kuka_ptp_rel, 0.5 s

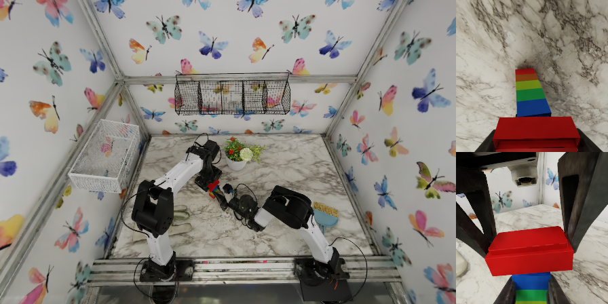R joints 55 132 50 80 3 -1, 313 117 83, 63 78 -3, 78 -63 1, 30. L joints -25 105 86 -64 6 -77, 325 136 123, 8 -14 -99, 77 -63 15, 63. Camera -117 65 897, 63 -1 -78, -1 -100 0

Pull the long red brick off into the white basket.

R: PTP_REL {A1 -0.04, A2 -1.78, A3 -0.33, A4 -1.61, A5 -0.10, A6 -0.04}
R: GRIP(0.0)
L: PTP_REL {A1 0.19, A2 -1.08, A3 2.59, A4 -3.02, A5 0.18, A6 0.12}
L: GRIP(21.9)
